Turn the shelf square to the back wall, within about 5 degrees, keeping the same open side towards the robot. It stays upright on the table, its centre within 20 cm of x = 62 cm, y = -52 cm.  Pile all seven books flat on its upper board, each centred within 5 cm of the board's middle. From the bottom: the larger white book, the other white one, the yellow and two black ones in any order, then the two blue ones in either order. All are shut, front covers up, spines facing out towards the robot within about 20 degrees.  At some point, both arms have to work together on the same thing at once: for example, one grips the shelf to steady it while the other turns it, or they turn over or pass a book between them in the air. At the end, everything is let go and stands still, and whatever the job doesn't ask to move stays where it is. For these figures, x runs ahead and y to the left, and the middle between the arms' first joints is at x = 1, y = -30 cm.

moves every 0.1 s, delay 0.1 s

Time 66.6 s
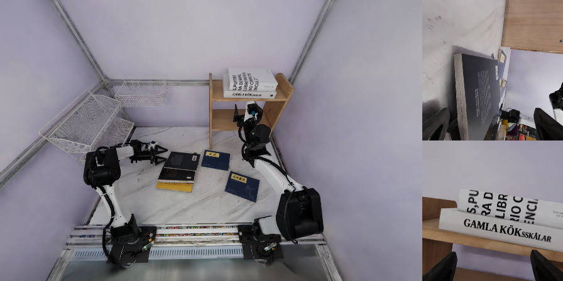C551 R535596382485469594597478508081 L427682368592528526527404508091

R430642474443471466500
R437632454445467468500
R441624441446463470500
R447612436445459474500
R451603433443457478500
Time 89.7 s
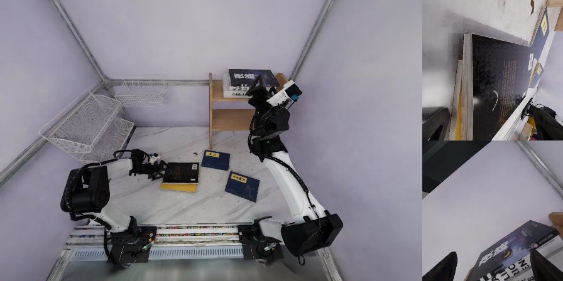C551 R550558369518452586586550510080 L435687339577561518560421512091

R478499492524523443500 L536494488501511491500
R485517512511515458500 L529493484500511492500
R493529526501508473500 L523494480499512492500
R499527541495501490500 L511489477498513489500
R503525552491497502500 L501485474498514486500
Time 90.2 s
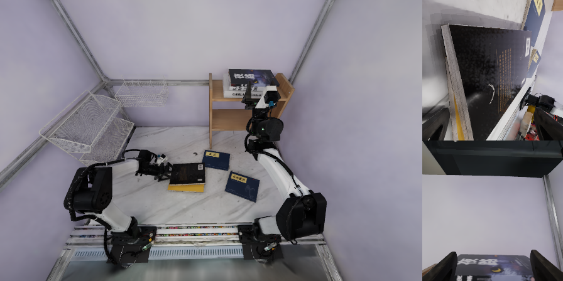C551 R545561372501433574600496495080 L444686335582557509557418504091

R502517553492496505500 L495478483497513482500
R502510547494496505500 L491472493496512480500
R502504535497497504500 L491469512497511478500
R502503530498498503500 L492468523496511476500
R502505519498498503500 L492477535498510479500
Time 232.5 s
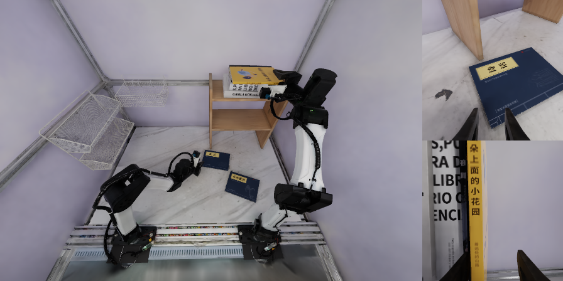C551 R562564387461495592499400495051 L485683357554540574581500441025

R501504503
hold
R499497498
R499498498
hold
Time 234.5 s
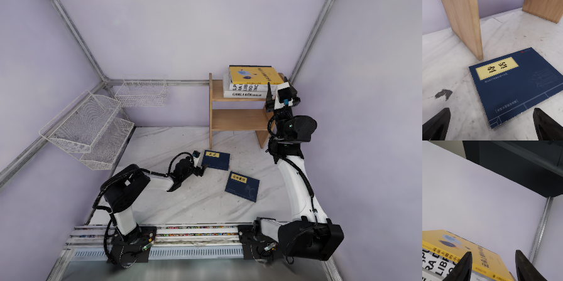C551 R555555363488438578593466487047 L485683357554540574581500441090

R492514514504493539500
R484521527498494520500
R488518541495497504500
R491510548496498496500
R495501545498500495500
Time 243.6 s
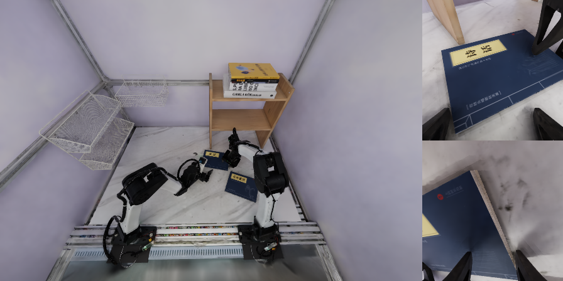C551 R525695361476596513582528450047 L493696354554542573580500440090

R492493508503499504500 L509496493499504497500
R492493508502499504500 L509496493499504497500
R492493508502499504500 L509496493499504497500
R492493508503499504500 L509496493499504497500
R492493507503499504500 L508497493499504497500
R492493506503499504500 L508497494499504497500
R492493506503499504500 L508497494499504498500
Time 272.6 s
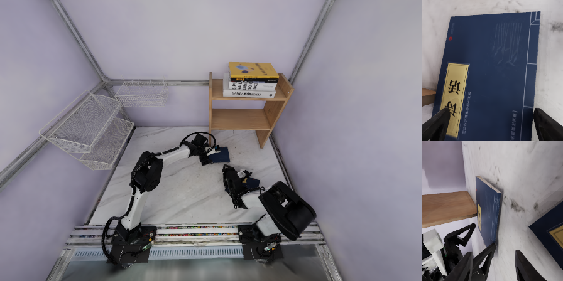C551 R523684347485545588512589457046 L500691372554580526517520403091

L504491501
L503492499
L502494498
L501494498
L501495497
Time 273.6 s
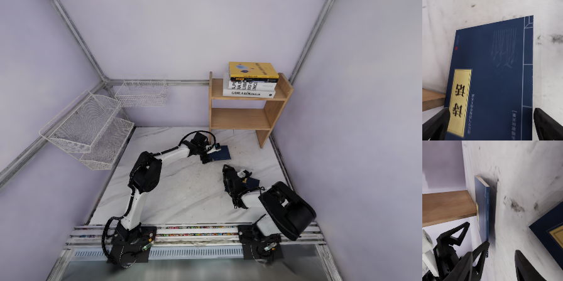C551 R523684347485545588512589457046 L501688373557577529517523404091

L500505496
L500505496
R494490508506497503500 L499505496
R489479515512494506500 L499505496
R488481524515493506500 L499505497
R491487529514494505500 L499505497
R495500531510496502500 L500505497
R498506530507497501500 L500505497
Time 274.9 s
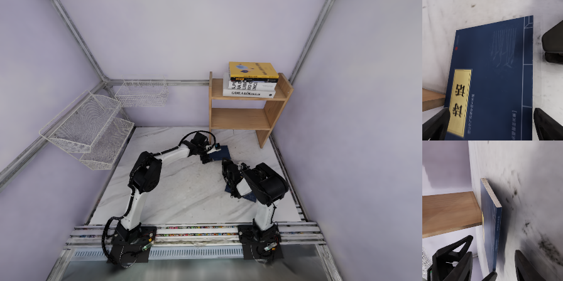C551 R522688363480537591510593465046 L501688373557577529517523404091

R497509523497500498500 L499504497
R497505520499500499500 L499504497
R498504517500500500500 L499504497
R500507509 L499504497
R501508504 L499504497
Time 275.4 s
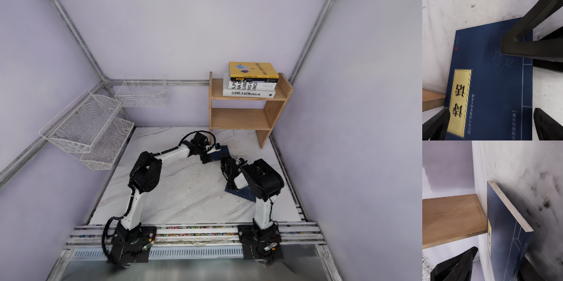C551 R520687371481536591509593466046 L501688373557577529517523404091

R501507502 L499504497
R501507501 L499504497
R501507501 L499504498
R501507501 L499504497
R500506501 L499504497
R500503501 L499504498
L499503498
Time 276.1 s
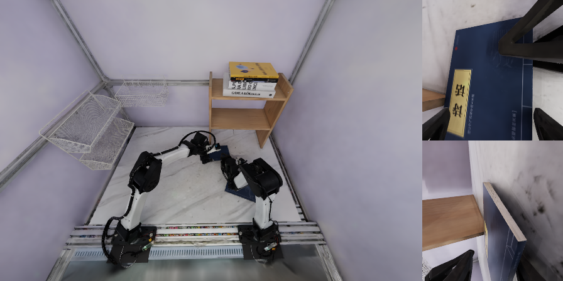C551 R521689372481537591510593464046 L501688373557577529517523404091

L500503498
L500503498
L500503498
L500503498
L500503498
L500503498
L500503498
L500502498
L500502498
L500502499
hold
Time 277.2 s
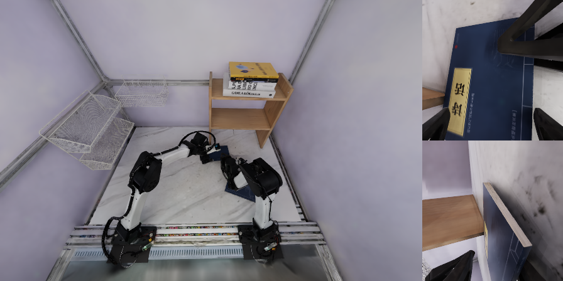C551 R521689372481537591510593464046 L500688373556578529517523404091

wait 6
R500500500500500500460
R500501500500500500460
R500501500500500500476 L500502498
R500506497497500498495 L501503496498501500500
R500507496496500497500 L498499491497502501500
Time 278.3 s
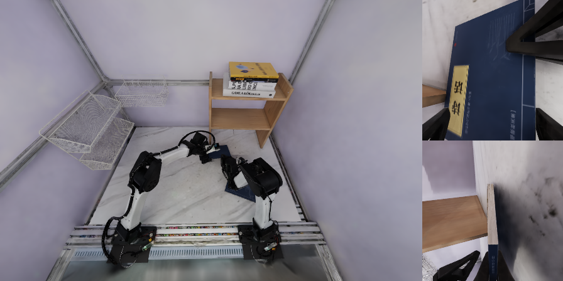C551 R521687373481534592508594467006 L499688374555578529518523404091

R500506496496500497500 L495494488497503502500
R502504496496500497496 L488482483497504502500
R503502495496500497496 L483469479498506501500
R503497494498501498496 L467453476500502498500
R503492493499501498496 L456438475502498495500
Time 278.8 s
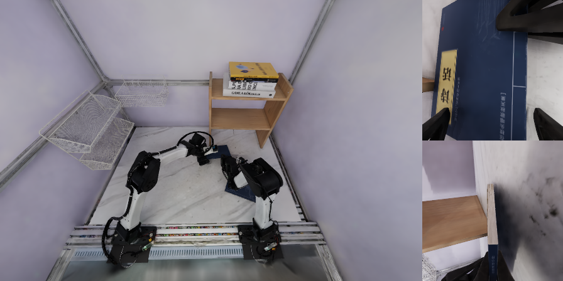C551 R521687373481535592509594466005 L493688370552582525516519403091

R505484488502502499496 L451439473498481491500
R506477483505502500496 L454446475494466489500
R507476476506502500496 L475463468489450483500
R506475474506501500496 L493476464486438479500
R509471468505501499496 L505484456486438475500
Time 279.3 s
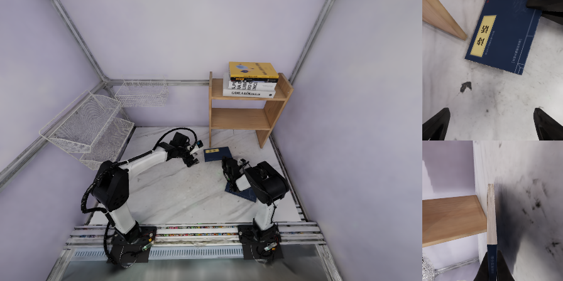C551 R523685367482537591511593465005 L474674359547580537550511414091

R513467463503501498496 L509485452489441473500
R518464457501500497496 L502485452492446471500
R520466455499500497496 L496486453494451471500
R518462467496501497496 L495490457496465477500
R514459480494501497496 L496494460498478483500
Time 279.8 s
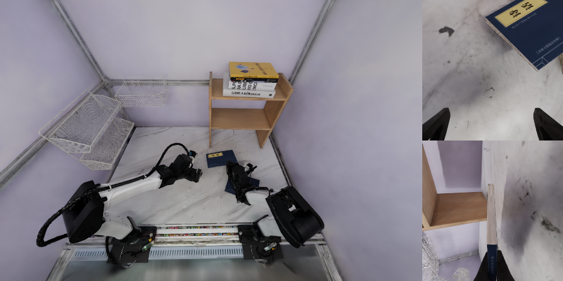C551 R528673352482537591515593466005 L476676334538577551590482459091

R512439498495503498496 L501495473500493492500
R511418511497503500496 L503496481502504499500
R514399507502503503496 L505493492503506500500
R516392497505502505496 L504493495503505501500
R516392490506500506496 L503493495503504500500
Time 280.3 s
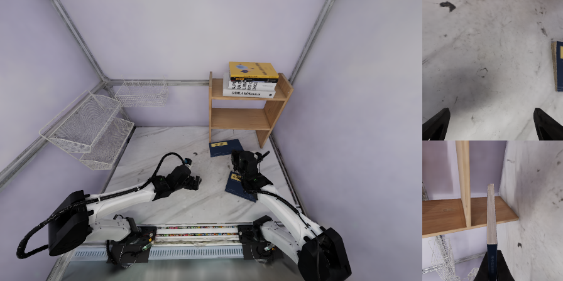C551 R532642353485537592514593465005 L475677325539576552591476467091

R516390492508499506496 L504492495502504499500
R519392502507499506496 L504492496502503499500
R520396510505498505496 L504492496502503499500
R527399515505500505496 L503493496502503499500
R533399513506501504496 L502496497
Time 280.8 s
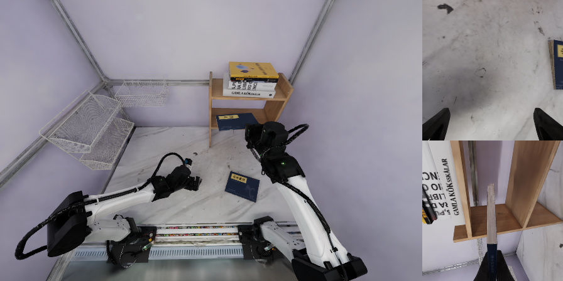C551 R542596357487526596507597475005 L476676324540575552590476464091

R536398505514505503496
R536395500522508502496
R521429495518505502496 L500502499
R509459495512502501496
R501483495507500501496
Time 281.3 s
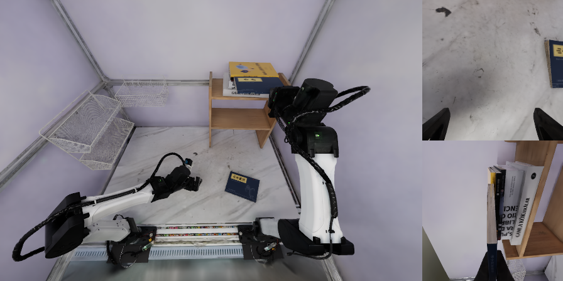C551 R556561362496510599503599490005 L476675324541575552590476463091

R499488497505499501496
R499486496506499501496
R499485496506499501496
R500485496506500501496
R500486496506500501496
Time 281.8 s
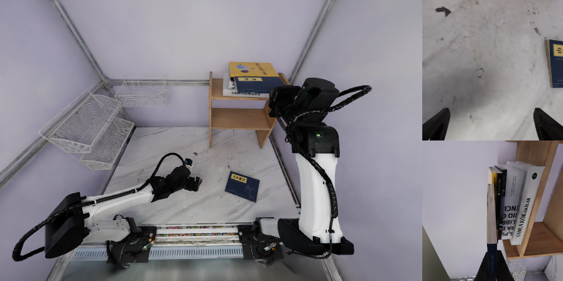C551 R556561362495510599503599490005 L476675324541575552590476463091

R500487496506500501496
R500489496505500501496
R500493496503500501496
R500497496
R500500497
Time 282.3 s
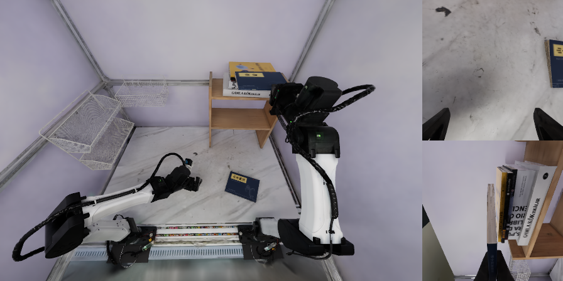C551 R556557361495504600503600496005 L476675324541575552590476463091

hold
R500502501
R500503501
R500503502
R500503502
R500502501
R500502501
R500502501
R500502501
R501494511503499500496
R501486520507498500496
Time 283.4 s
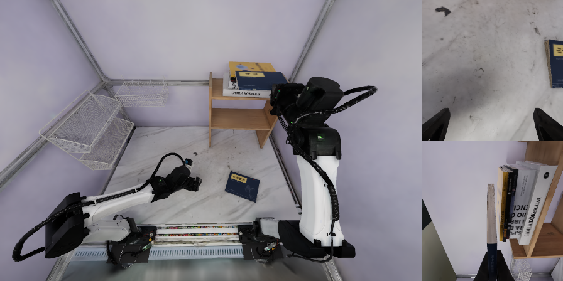C551 R556557360495504600502600496005 L476675324541575552590476463091

R505484539509499501496
R507484553509499501496
R507489558507499500496
R507493557506500500496
R503499545504500500496
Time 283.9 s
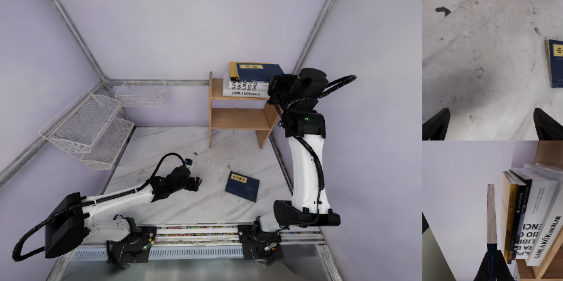C551 R559557379495500600502600500005 L476675324541575552590476463091

R502501535503500500496
R501503520501500500496
R500503510500500500496
R500499502
R500500501
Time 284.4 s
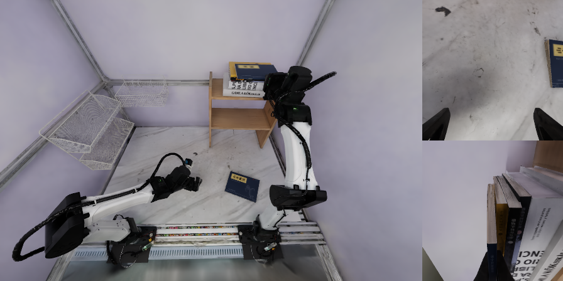C551 R560562391495502600501600498005 L476675324541575552590476463091

hold
hold
hold
hold
R499500500500500500540
R499499500500500500540
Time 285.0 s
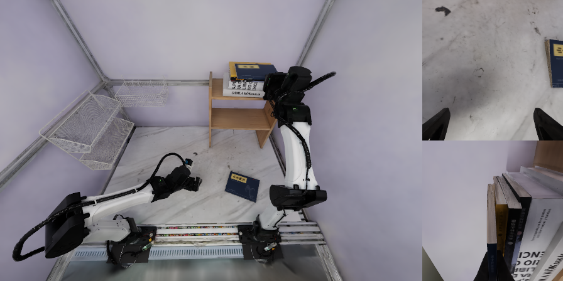C551 R560562391495502600501600498012 L476675324541575552590476463091

R500499500499500500528
hold
hold
hold
R499503501
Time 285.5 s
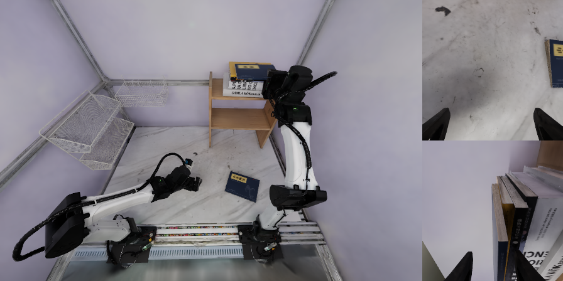C551 R560561391495500600501600500045 L476675324541575552590476463091

R500504502
R500506503
R500509504
R500508504
R500504502
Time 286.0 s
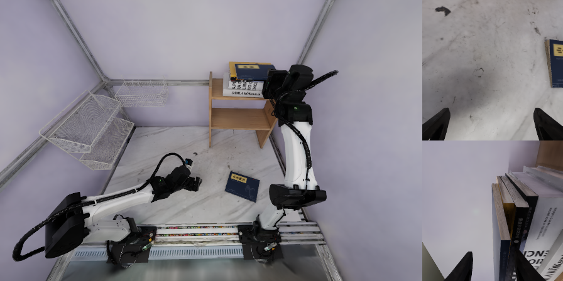C551 R560561391495502600501600498045 L476675324541575552590476463091

hold
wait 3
R499498494
R499497487502500499500
R501496471502501497500
R503490454504503496500
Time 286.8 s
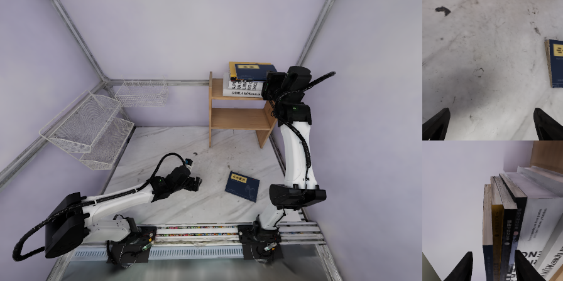C551 R560567391495507600501600493045 L476675324541575552590476463091

R509465439514510483500
R515448431522517472500
R515438439529528455500
R511436449533537443500
R498446461533539437500
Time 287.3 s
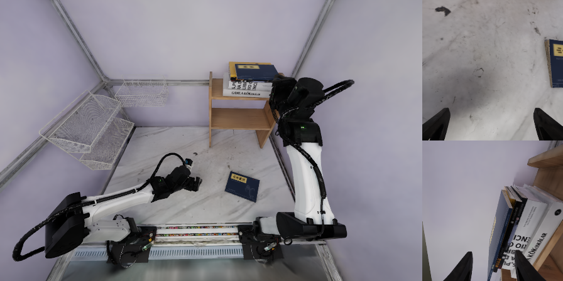C551 R561557371508490599529595507045 L476675324541575552590476463091

R493457466532541435500
R487466469531539436500
R483467467532537437500
R481473472531533441500
R478481480528530443500
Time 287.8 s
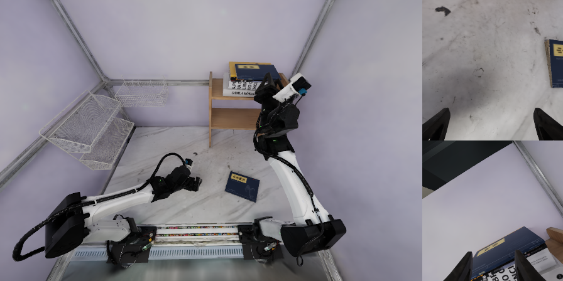C551 R553552366517449584591541507045 L476675324541575552590476463091

R479500500518521455500
R483517517507513465500
R493522536498504483500
R503522549493499497500
R503515552493498503500
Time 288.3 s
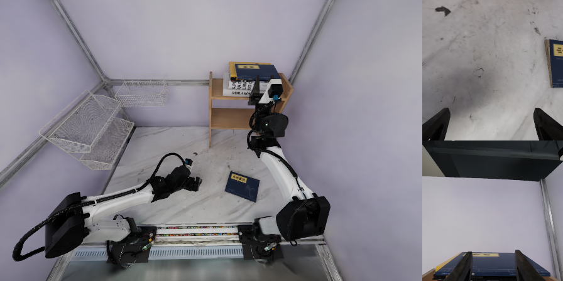C551 R547555373504433574600497492045 L476675324541575552590476463091

R502508548495498504500
R500503539496498503500
R500500534497499502500
R500501534497499502500
R499504536497499501500
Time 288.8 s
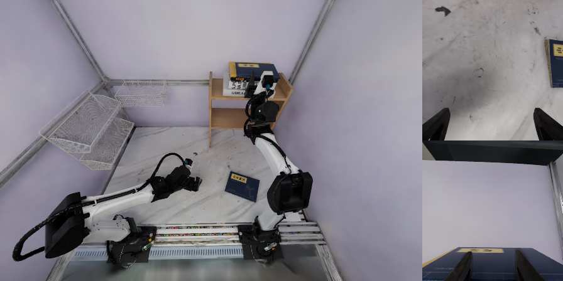C551 R547558390504436577600498493045 L476675324541575552590476463091

R499506532497499501500
R500505525498499501500
R502503510499500502500
R503500498501500502500
R503507478
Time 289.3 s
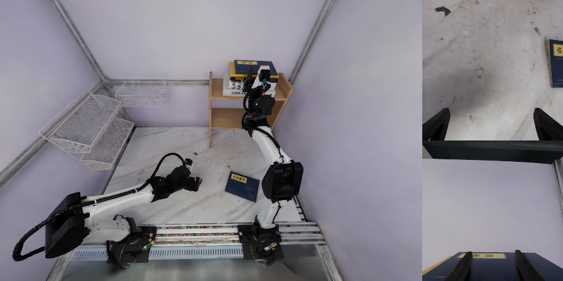C551 R546556398504434575600498493045 L476675324541575552590476463091

R502512458499501501500
R498533454488499498500 L499500501
R496542455480497495500 L499500501500499500500
R505576472463496492500 L502499503500498500500
R515613492446495489500 L505499504500497500500
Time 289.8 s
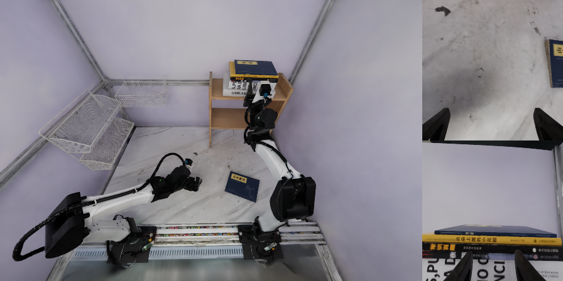C551 R547570386502447584600495495045 L476675324541575552590476463091

R528637497438496492500 L520496508501497500500
R539650493435498495500 L535490513502497499500
R536646473437499501500 L548485516504497498500
R531633454442499505500 L551486516504497498500
R522617434448499510500 L550491512504497499500
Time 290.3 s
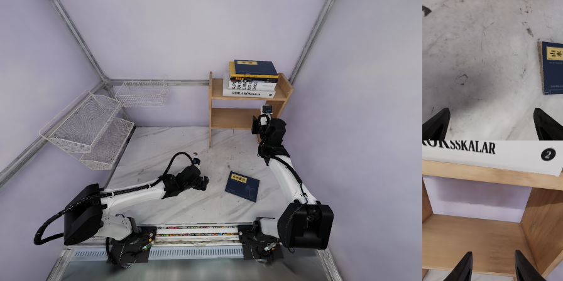C551 R562616381501514599599487501045 L488676325541576551590476463091

R517609422450500514500 L549494510504497499500
R507602410451501518500 L548497507503498499500
R499597402452502522500 L547499506503498499500
R486589391452504527500 L547501503503498499500
R477581385453505530500 L547503501504498500500
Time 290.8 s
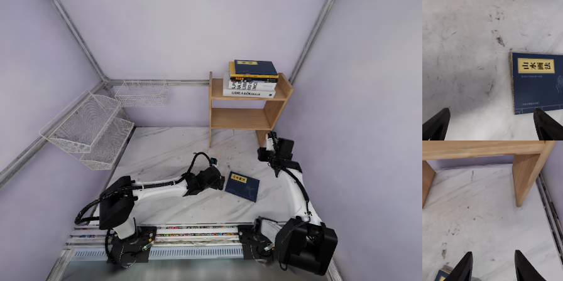C551 R571653352498568574600506498045 L510678326543574551589475461091

R469566388457507532500 L547505498504498499500
R464555392461509533500 L547506496504499498500
R472544422475509525500 L536508498504499497500
R482538448487509517500 L528508501504499497500
R494537480498505507500 L516509505503498497500
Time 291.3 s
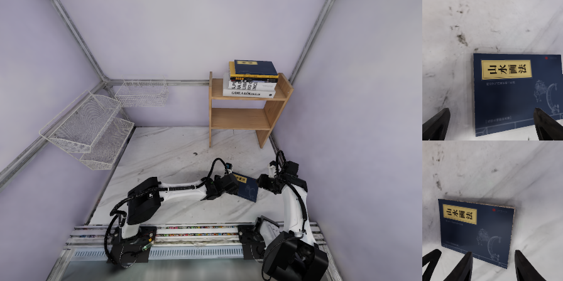C551 R566675318481589541592531477045 L528684322546573551587475457091

R504538500504503500500 L511509507503498497500
R501535504503501500500 L506508506503498498500
R497531500500501502500 L503509505503498499500
R494524495498501503500 L500511504
R491520491497501504500 L498513503502498502500
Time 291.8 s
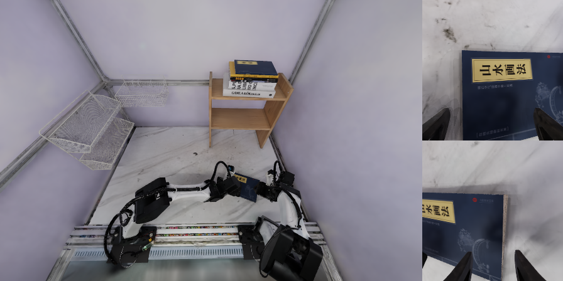C551 R567689315481589541591532473045 L532689323548571551586473457091

R490517488495501505500 L495514502501498503500
R488516485493500506500 L495512502501498504500
R489512486494500506500 L495508502501498503500
R489509488495500505500 L495506502501498503500
R490507490496500504500 L496504502501498502500
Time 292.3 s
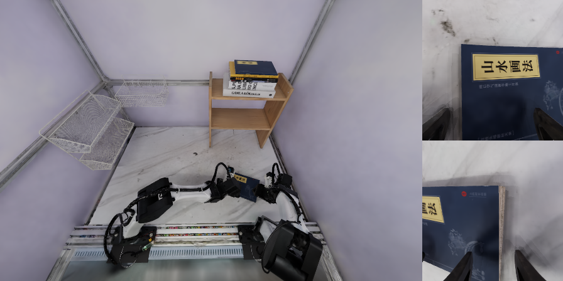C551 R566693314479590539590533472045 L532693322547572551586474457090

R491506490496500504500 L496504502502498502500
R491506490496500504500 L496504502502498502500
R491506490496501504500 L496504502502498502500
R492505491496501504500 L496504502
R493504492497500504500 L497503502
R493504493497500503500 L498502501
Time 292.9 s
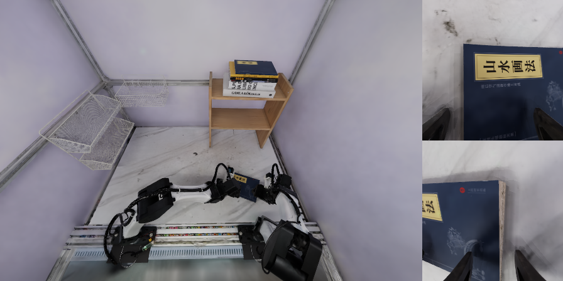C551 R565694313479590539590534471045 L531693323546572552587476458090

R494504493497500503500 L498502500
R495503494497500502500 L499502500
R496503494497500502500 L499502500
R497503494497500502500 L499502500
R497503494497500502500
R497503495 L499502499
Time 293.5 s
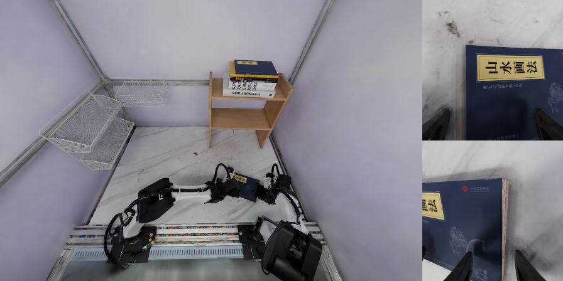C551 R564694313478589539589535471045 L531693323545572553588476458090

R498503495 L499502499
R498503495 L499502499
R498503495
R498502495
R498502496
R499502496
R499503496
R499502496
R499502496
R499502496
R499502496
R499502496
R499502496
R499502497 L499502500499501501500
R500502497498502500500 L498502500
R499501499498503500500 L500502499499500502500
R498501501498504500500 L501502499
R496502502498504500500 L504502498498499502500
R496501503498503499500 L507502497498499503500
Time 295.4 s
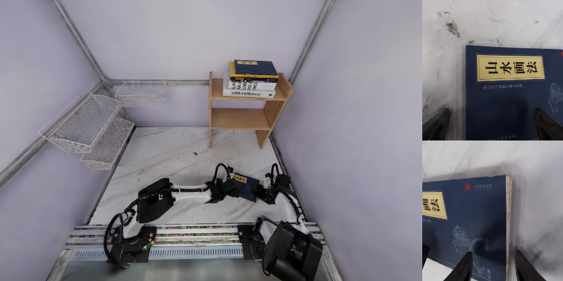C551 R563694313476589538588537470045 L531693323545572553588476458090

R496502503499502499500 L512502495
R496501504 L515501494499500501500
R496501503500500498500 L515500493499501499500
R496502503500498497500 L515498493
R497501503501498498500 L513498494499502497500
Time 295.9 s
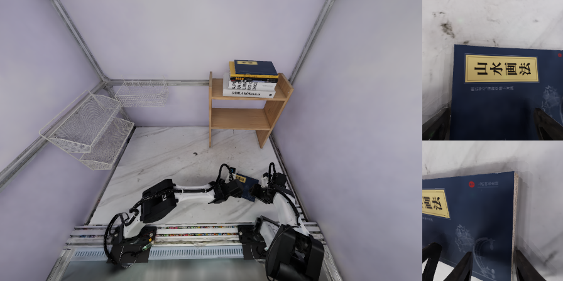C551 R560694313476590536588536469045 L533694323542573555589479459090

R498501503 L513498494498502497500
R498500503 L513497494498502496500
R498500503 L513497494498503496500
R498500503 L513497493498503496500
R498501503 L513498493498503496500
R498501503 L512497494498502496500
R498500503 L512497494498502496500
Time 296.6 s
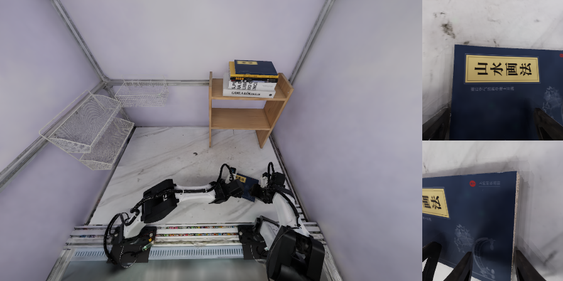C551 R560694313477591536589534469046 L533694323541573555589481460090

R498500503 L511497494498502496500
R498500503 L511497494498502496500
R498501503 L511497494498503496500
R498501503 L511497493498503496500
R498501503 L511497493498503495500
